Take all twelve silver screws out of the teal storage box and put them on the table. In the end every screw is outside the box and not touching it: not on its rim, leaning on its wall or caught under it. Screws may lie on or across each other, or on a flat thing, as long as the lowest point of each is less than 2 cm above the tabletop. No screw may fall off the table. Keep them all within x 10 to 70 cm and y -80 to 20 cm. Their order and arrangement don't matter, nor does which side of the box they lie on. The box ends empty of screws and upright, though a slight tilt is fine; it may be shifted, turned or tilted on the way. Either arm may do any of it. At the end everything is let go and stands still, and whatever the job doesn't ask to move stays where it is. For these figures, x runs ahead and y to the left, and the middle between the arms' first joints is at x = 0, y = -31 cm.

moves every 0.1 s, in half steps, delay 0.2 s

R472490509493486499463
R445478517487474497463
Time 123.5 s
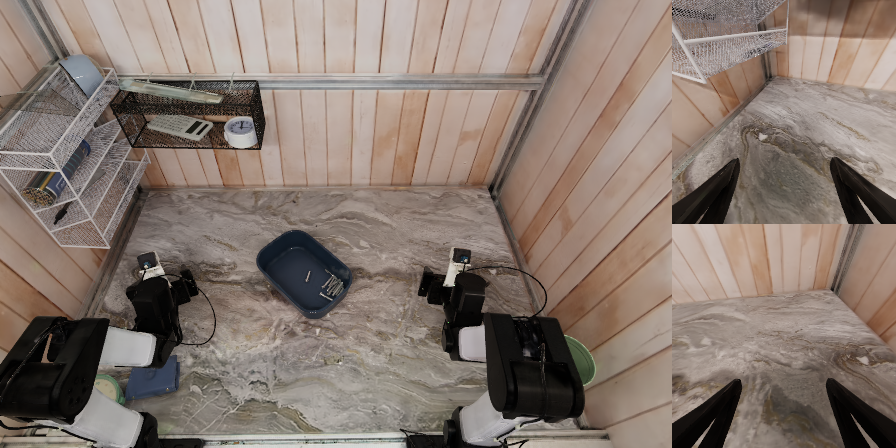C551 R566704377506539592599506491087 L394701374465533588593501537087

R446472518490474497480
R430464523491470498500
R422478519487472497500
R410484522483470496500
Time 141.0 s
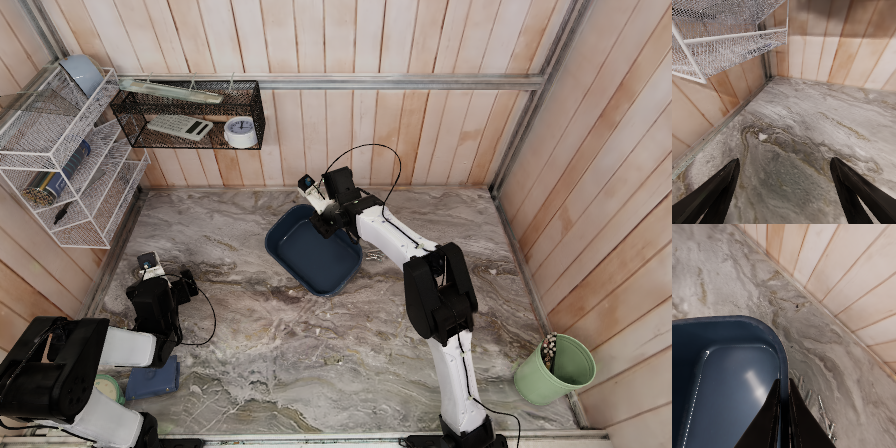C551 R487692409459572555569486571005 L394701374465533588593501537087

R470602480472498516495
R475600483474498513495
R480594486477498509495
R484586487481498508495
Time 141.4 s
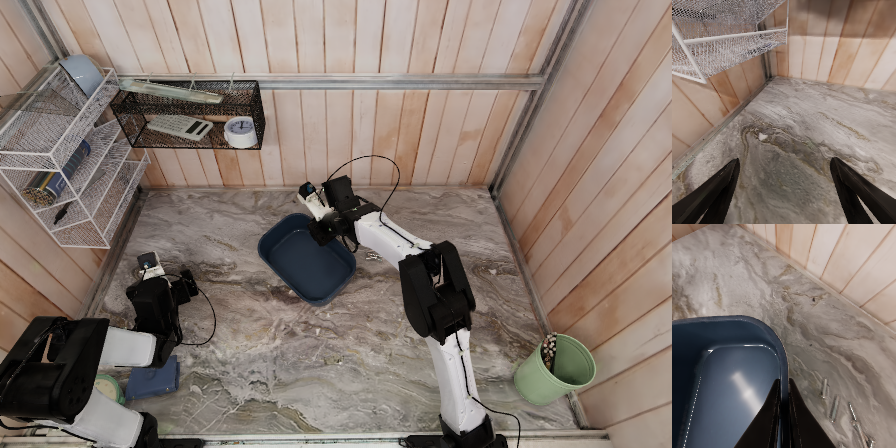C551 R484699406451573548571501571005 L394701374465533588593501537087

R486578489482496506495
R489576488483496505495
R490576490483498505495
R493578489482498503495
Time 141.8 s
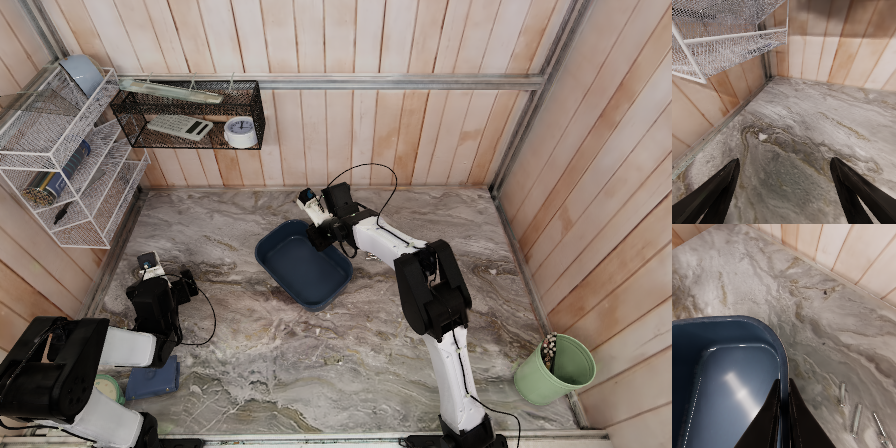C551 R481703404447572544570508571005 L394701374465533588593501537087

R495578491483498502495
R496574492484498500495
R499568492486498499495
R502564491487498497495
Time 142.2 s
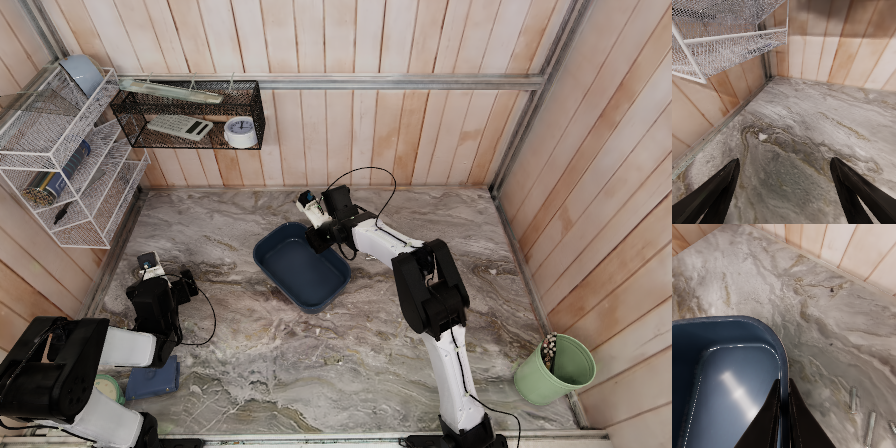C551 R480706404444571543569512571005 L394701374465533588593501537087

R502562491487500497495
R502564491487500494495
R502564491487500494495
R502556491488498496495
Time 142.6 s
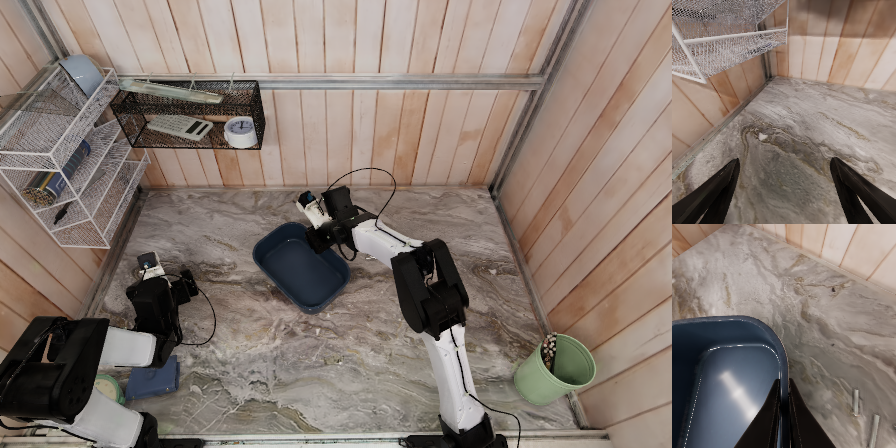C551 R480706404444571542569513571005 L394701374465533588593501537087

R502538494491498498495
R501512496
R501504498
R501506498
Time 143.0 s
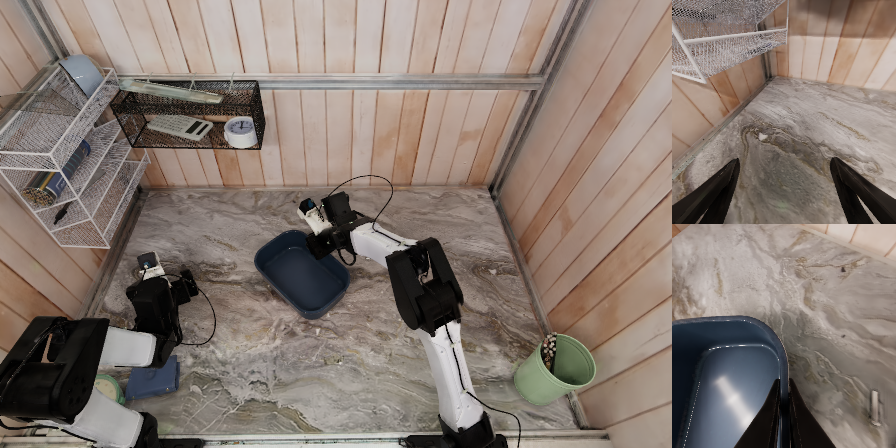C551 R480713403444574538570516570005 L394701374465533588593501537087

R501504498
R501504498
R501504498
R501504498
R501504498
R503504500
R503504500
R503504500
R503504500500500497540
R503504500500500497540
R502502501500502497533
R500494503500502500507
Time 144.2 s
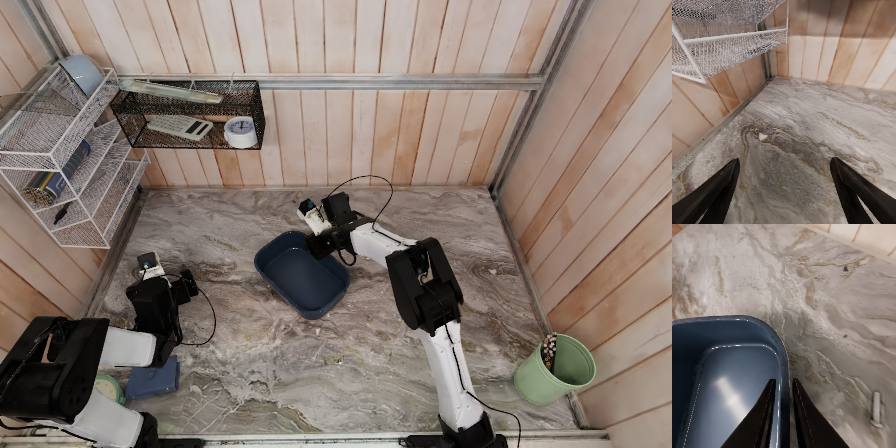C551 R480714403444574537569516571030 L394701374465533588593501537087

R499490504
R499490504
R499490504
R499490504
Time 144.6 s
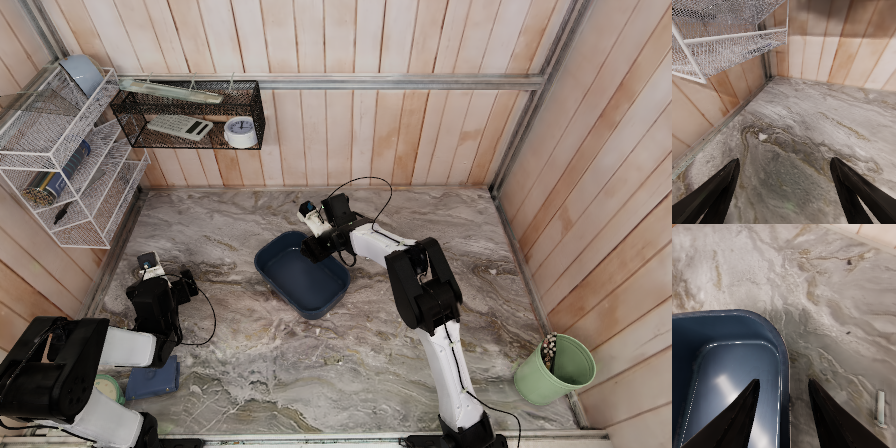C551 R480715402445575536569516571049 L394701374465533588593501537087

R516460490
R533430475
R548402459
R558372451
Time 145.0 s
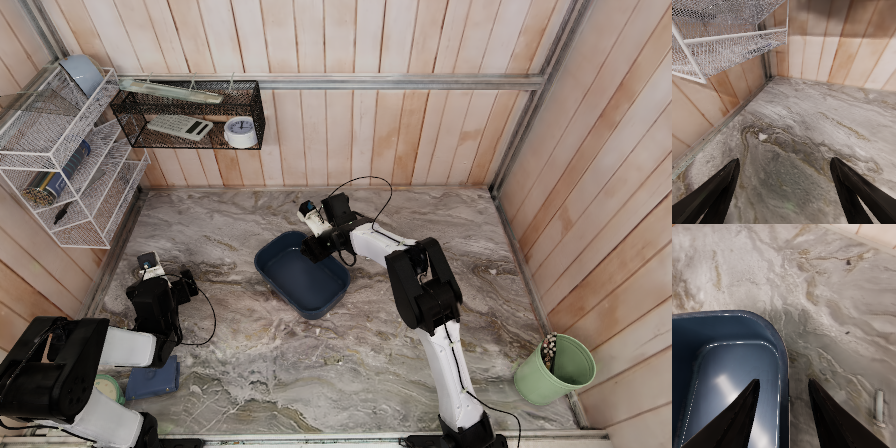C551 R481715402445576536569516571049 L394701374465533588593501537087

R554360449507500503500
R553370445506498502500
R535420451
R519466461497494500500
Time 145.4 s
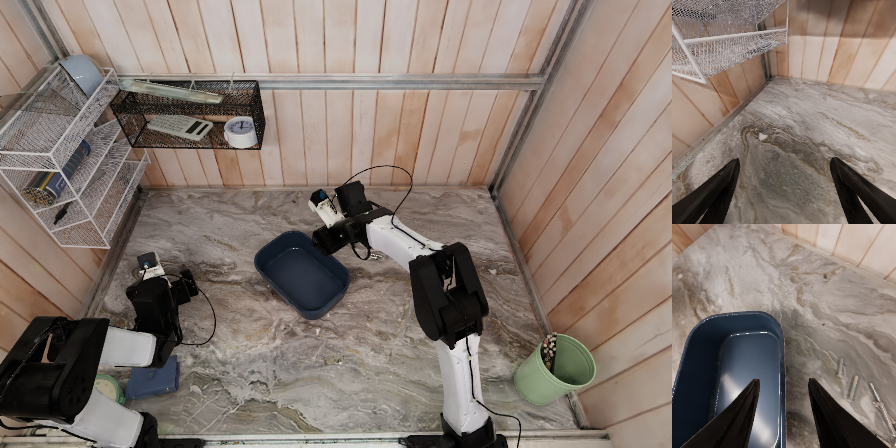C551 R489697398446574540571515569049 L394701374465533588593501537087

R507498469494494501500
R503508474493494499500
R502502478496494502500
R501498483
